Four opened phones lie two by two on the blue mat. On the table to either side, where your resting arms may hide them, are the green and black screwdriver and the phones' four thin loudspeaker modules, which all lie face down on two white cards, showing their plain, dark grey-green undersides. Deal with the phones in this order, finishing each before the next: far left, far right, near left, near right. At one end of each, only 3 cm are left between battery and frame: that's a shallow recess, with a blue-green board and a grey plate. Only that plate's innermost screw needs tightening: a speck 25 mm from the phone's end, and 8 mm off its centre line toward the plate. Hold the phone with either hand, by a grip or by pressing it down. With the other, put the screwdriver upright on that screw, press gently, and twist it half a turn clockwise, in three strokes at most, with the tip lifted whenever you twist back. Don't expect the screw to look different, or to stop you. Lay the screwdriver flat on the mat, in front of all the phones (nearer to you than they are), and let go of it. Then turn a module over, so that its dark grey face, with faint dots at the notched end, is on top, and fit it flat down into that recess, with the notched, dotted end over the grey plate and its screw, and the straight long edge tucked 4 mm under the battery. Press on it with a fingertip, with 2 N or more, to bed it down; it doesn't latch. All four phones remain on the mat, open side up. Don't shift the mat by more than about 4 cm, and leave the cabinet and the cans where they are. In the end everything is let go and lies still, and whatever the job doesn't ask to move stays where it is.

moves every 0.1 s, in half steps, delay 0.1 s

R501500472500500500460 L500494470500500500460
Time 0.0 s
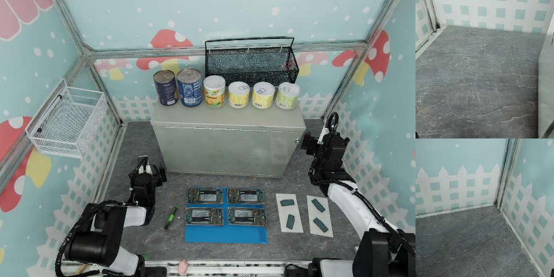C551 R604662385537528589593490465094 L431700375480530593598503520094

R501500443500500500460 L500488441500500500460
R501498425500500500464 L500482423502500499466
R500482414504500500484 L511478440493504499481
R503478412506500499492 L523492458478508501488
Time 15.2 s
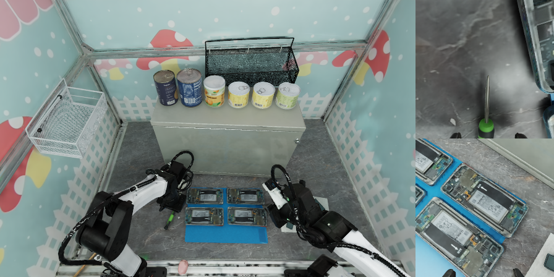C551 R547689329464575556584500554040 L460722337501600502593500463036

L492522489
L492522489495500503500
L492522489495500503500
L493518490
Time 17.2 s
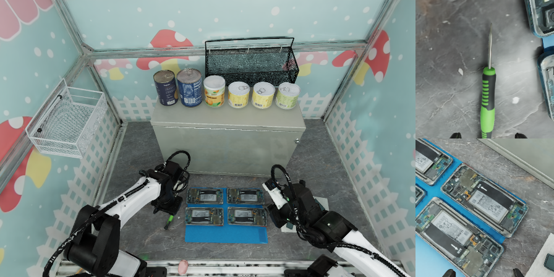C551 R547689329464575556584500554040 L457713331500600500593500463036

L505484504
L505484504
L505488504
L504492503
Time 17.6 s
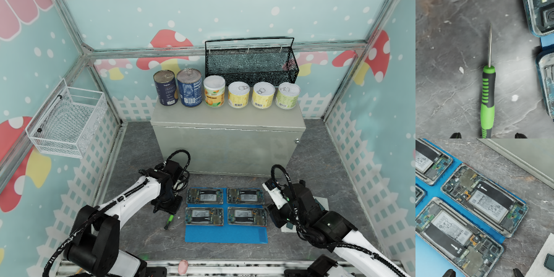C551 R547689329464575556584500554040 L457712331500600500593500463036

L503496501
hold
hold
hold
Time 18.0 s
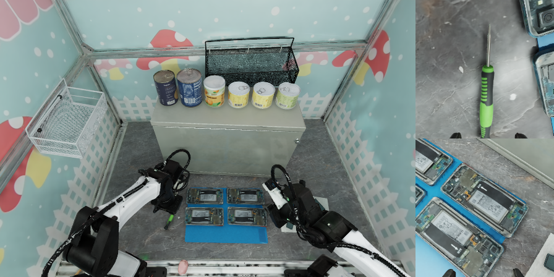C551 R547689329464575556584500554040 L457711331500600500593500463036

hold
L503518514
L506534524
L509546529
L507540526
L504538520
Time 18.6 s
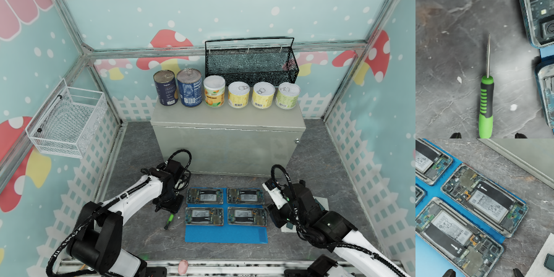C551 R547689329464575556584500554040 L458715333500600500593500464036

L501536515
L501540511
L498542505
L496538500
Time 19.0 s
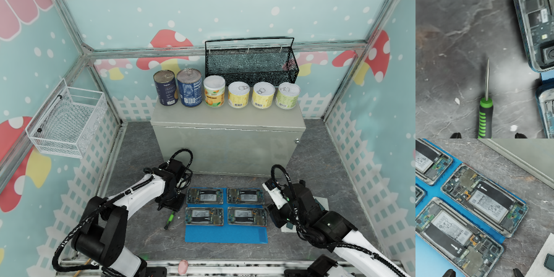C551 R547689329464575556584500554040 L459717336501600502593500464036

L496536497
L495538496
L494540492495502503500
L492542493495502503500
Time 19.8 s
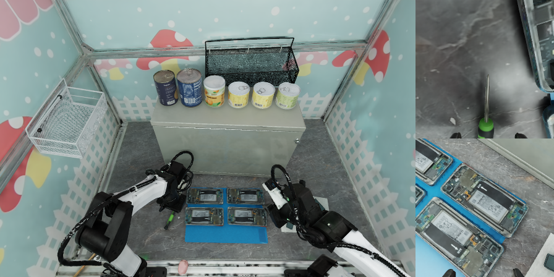C551 R547689329464575556584500554040 L460721336501600502593500464036

L493524490495502503500
L493524490495502503500
L493520490495502503500
L495512496
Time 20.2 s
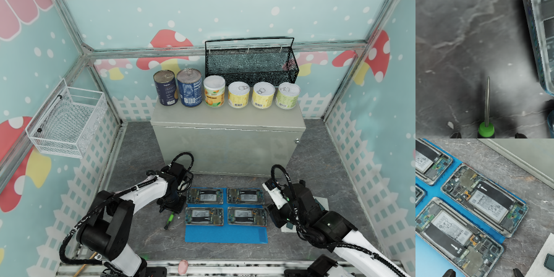C551 R547689329464575556584500554040 L459723336500600501593500463036

L497504499
hold
hold
hold
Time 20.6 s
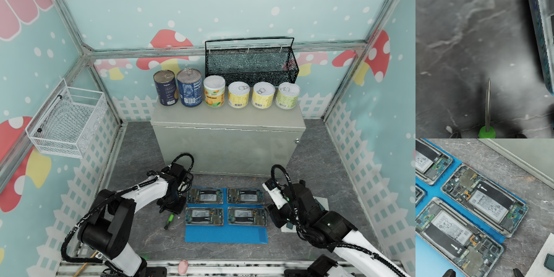C551 R547689329464575556584500554040 L459724335500600500593500463036

L497470495
L497438490
L493418479
L491404471
L491430471
L493458479
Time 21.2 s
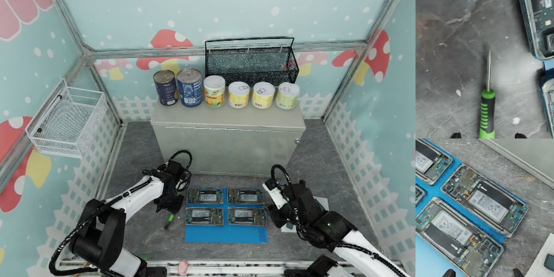C551 R547689329464575556584500554040 L458715333500600502593500463036

L497478490
L501482497
L504482503
L505482504
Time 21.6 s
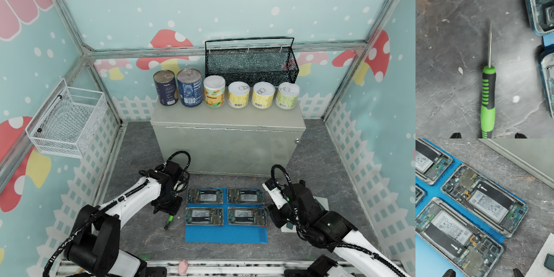C551 R547689329464575556584500554040 L457713330499600499593500463036

L505486504
L504490503
L503492501
L503494501
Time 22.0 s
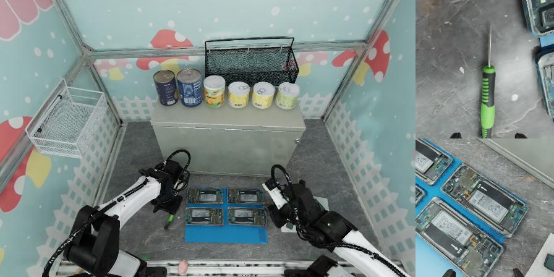C551 R547689329464575556584500554040 L457712331500600500593500463036

hold
hold
hold
hold
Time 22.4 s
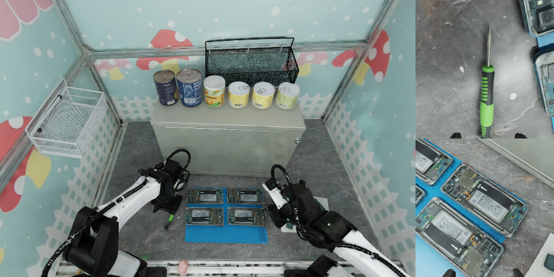C551 R547689329464575556584500554040 L457711331500600500593500463036

L503520514
L506536524
L509546529
L506542524
L506538520
L503536514
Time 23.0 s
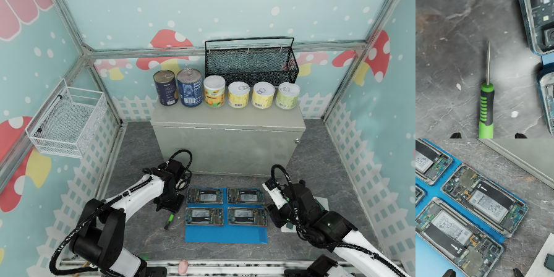C551 R547689329464575556584500554040 L459715334500600500593500463036

L501542511
L498542505
L497538499
L495536496
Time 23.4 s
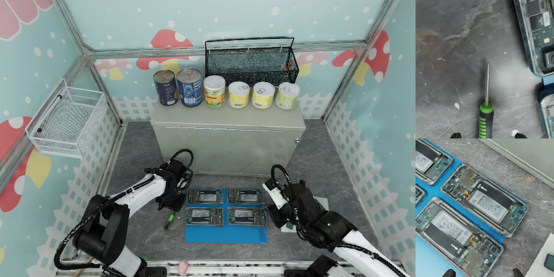C551 R547689329464575556584500554040 L460718336500600502593500463036

L494536494
L494540492
L494540492
L494534494
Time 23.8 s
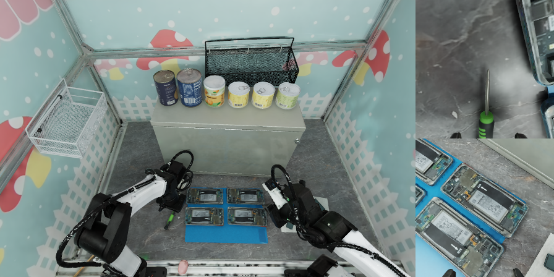C551 R547689329464575556584500554040 L460720336500600502593500463036

L494528494
L494524494
L494524492
L493524490495500503500
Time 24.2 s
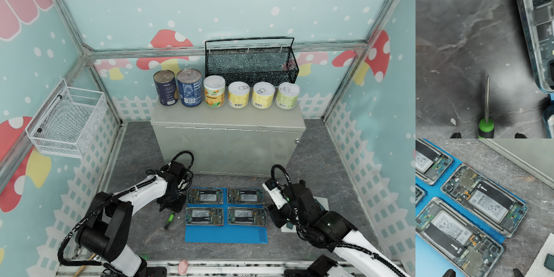C551 R547689329464575556584500554040 L460722336501600502593500463036

L493520490
L495510496
L498504501
hold
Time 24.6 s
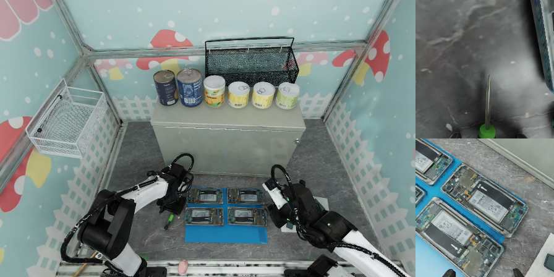C551 R547689329464575556584500554040 L459724335500600500593500463036

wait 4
L499502498
L499504498
L499504498
hold
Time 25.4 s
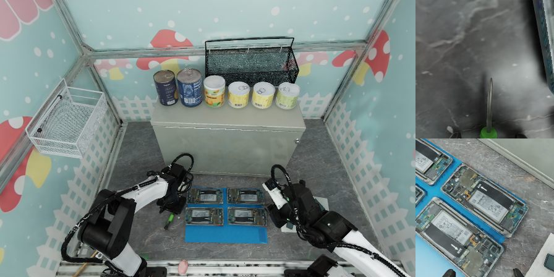C551 R547689329464575556584500554040 L459725335499600500593501463036

hold
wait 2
L500502500500500500464
L500502500500500500464
L500502500500500500487
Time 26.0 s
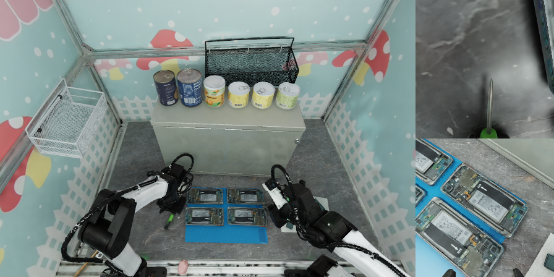C551 R547689329464575556584500554040 L459725335500600500593501463012

L499502498500500500491
L499502498500500500491
L499502498500500500491
R491500496507494487500 L499478498
R480498492515486476500 L499452498
R475496491521482466500 L504432498
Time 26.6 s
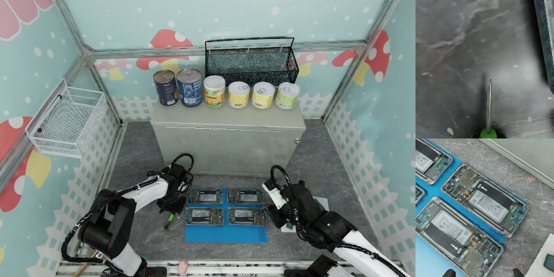C551 R546689328464575556583498556040 L459725335499600500593501463010

R479494495525482462500 L509412504
R483490502528484458500 L522412507501496493491
R484484504532484458500 L530424502497490490491
R485480506532484458500 L541442496491486487491
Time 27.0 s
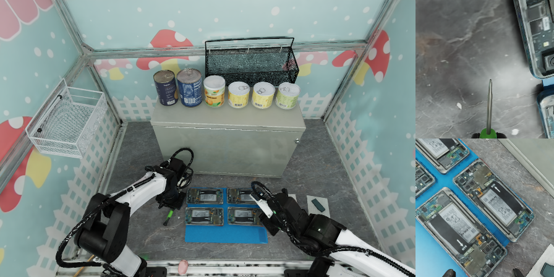C551 R540690325469576558572479566040 L460716337500600501593500464010

R487480505532484458500 L554452492487482484491
R486480507534484457500 L562460492485478481491
R487482505534484457500 L566466492484476479491
R486482503534484457500 L567466494484476479491
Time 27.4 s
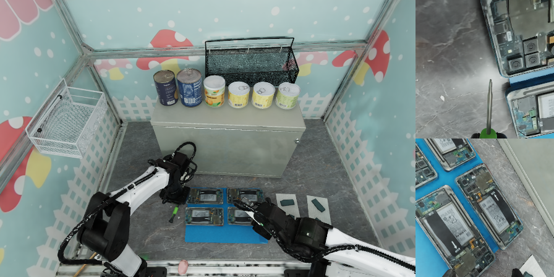C551 R536690323476573564556457571040 L466711338505600497595494471010

R484478504534484457500 L570464495483476477491
R484478504534484457500 L571464497483476477491
R486478503534482457500 L571464494483474477491
R486480503534482457500 L571464494483474477491
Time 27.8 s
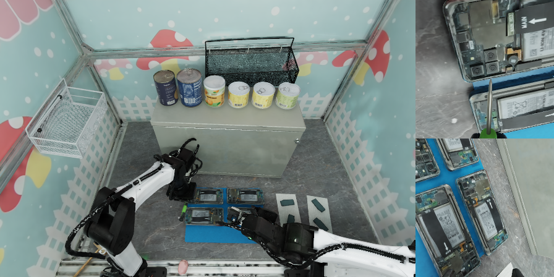C551 R531689321481568571537438569040 L474708339514599492597485481010

R485478501534482457500 L572462496483474477491
R480478501534482457500 L572462496483476477491
R480476501534482457500 L572460496483476477491
R480476501536482456500 L574460495482476475491
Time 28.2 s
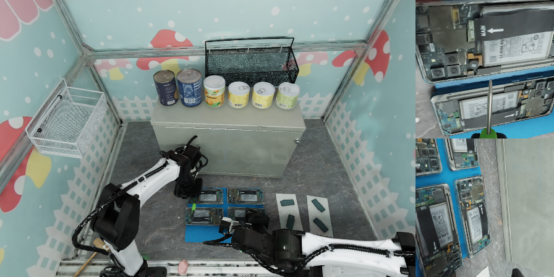C551 R527689319485562577514425564040 L483706340523597489597476493010

R480476501536480456500 L574460495482476475491
R478476501536480456500 L575460497482476475491
R475474500537480458500 L576458498482476475491
R472474499537480458500 L577456500484476474491
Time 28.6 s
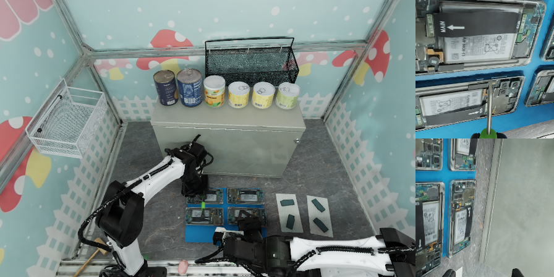C551 R523689318487555582490416554040 L491703340532594485595469506010

R474474498537478458500 L577456500484476474491
R483474502530486471500 L561462500488482477491
R486476503526488473500 L559462500489484479491
R486478503526488473500 L557462501489484479491
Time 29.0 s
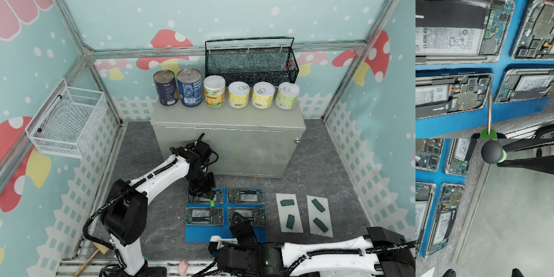C551 R519688316485547587470414542040 L499701340539590484591463517010

R484482499525488471500 L560462502491486478491
R489484501523492479500 L550464501492490481491
R492484502519494481500 L544464502493492483491
R495484503518496483500 L542464503495492482491
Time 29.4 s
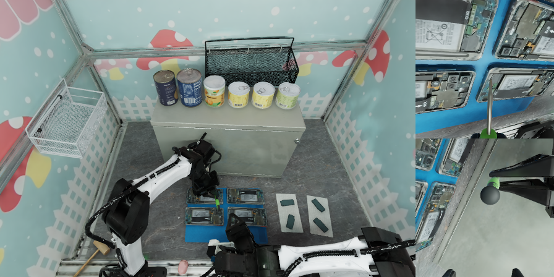C551 R516687316483543589459415533040 L503700341544588483588460525010

R494488501519494481500 L544464502495492482491
R493488499519494481500 L545464499495494482491
R493488499519494481500 L545464499495494482491
R496492500517496482500 L546464501495494482491
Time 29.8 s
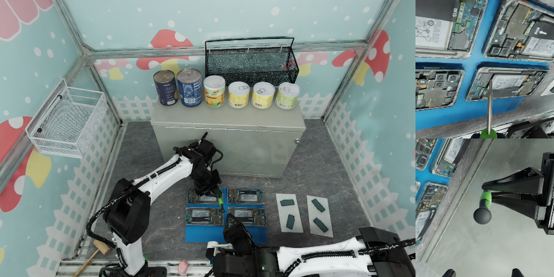C551 R514686315481539590453416527040 L506699341547587483586459529010

R501494502515498485500 L538466500496496484491
R504494503514500488500 L532468501497498486491
R508494503511502490500 L529468498498500488491
R508496503511502492500 L527470499500500487491
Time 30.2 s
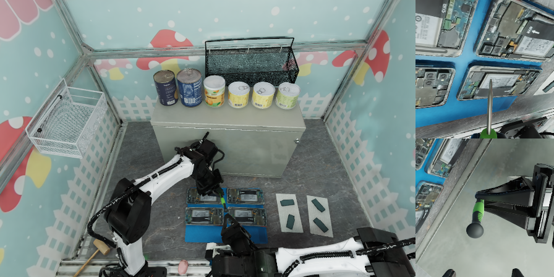C551 R513685315480538591449417523040 L508698341549586483585458532010

R510498502510504493500 L527470499500500487491
R508500503508502494500 L526470498500502487491
R508502503505502493500 L521472498499502489491
R508502503 L513478500501502493491
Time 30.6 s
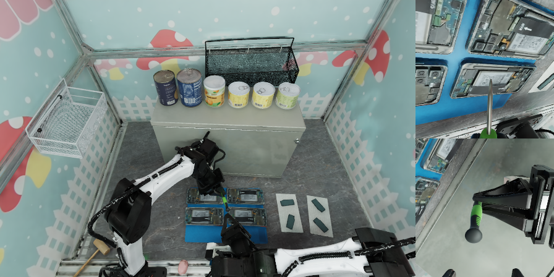C551 R513685315482535592447418521040 L510697341552584483583455532010

R505504502 L505490497
R504504500 L501498497
R504506500
R504504500
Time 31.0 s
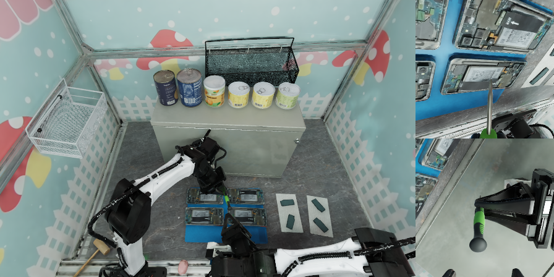C551 R514684315483534593447418520040 L511695341554583483582453532010

R502504499
hold
hold
hold
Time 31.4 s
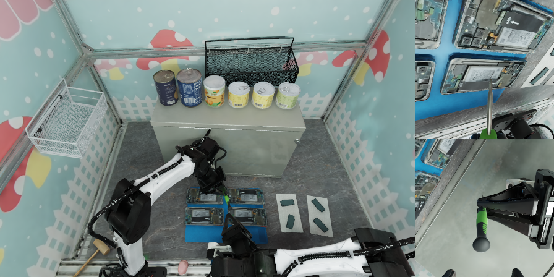C551 R514685315483534593445419520040 L511695341554583483582453532010

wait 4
R496508527499502503500
R493516556
R491520559499502503500
R482518559
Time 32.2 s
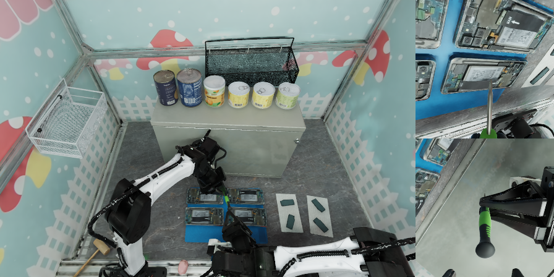C551 R516687320486534593444419521040 L511695341554583483582453532010

R470512550499494507500
R470512545497492508500
R474506536497494508500
R475502529497492508500
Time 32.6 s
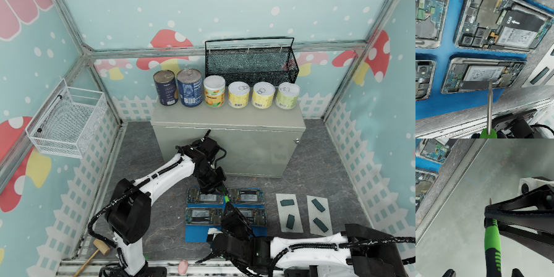C551 R515690328488534593443420522040 L511695341554583483582453532010

R475502525498492510500
R479504525498494510500
R481504524499494507500
R483502523499494507500
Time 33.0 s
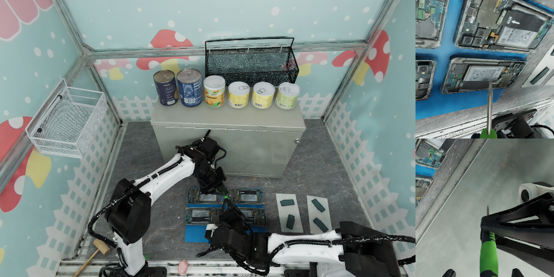C551 R513691332487534593444420521040 L511695341554583483582453532010

R484502522499494507500
R484502522497494508500
R484502517497494508500
R484500513498496510500
